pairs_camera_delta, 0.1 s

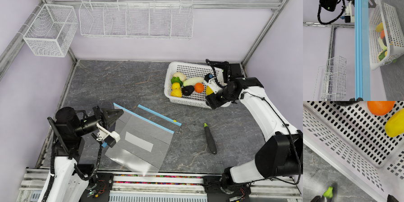R 298 -5 810, -10 19 98, 86 -48 18, 67. L -123 44 654, 88 -36 32, -4 60 80, 3. Camera 845, 0 -53 -85

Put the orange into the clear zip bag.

R: position x=-5 y=-48 z=+11 rotation rx=+5.4 ry=-2.9 rz=-4.1 grip=+8 | L: position x=+0 y=+0 z=+0 grip=-3
